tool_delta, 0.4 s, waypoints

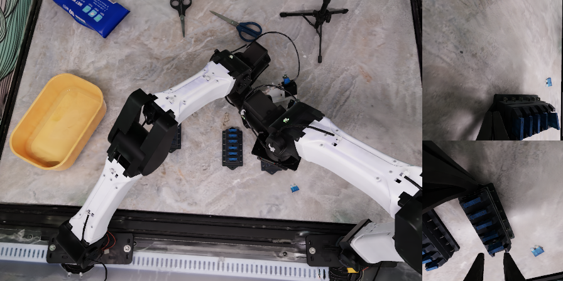R 125 781 214, 3 100 9, 92 1 -40, 20. L 124 826 296, 56 72 -40, 11 -55 -83, 0. Camera 845, -3 95 31, 100 3 0

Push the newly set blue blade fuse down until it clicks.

R500501504498501500484 L479486511504493496500
